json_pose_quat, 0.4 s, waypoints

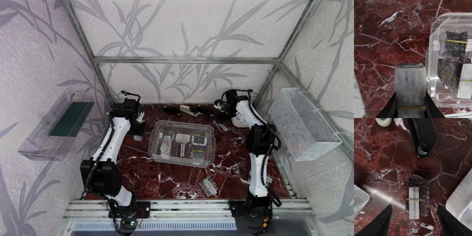R 509 -240 95, 25 13 -96, 53 -85 3, 74. L 343 274 187, 30 -4 -95, -14 -99 0, 36. Camera -120 76 883, 63 -1 -77, -1 -100 1
{"right": {"position": [0.509, -0.240, 0.095], "rotation": [0.026, -0.951, -0.276, -0.139], "gripper": 0.074}, "left": {"position": [0.343, 0.274, 0.187], "rotation": [0.010, 0.986, -0.069, 0.151], "gripper": 0.036}}

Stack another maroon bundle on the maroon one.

{"right": {"position": [0.515, -0.248, 0.069], "rotation": [0.038, -0.950, -0.274, -0.142]}, "left": {"gripper": 0.023}}
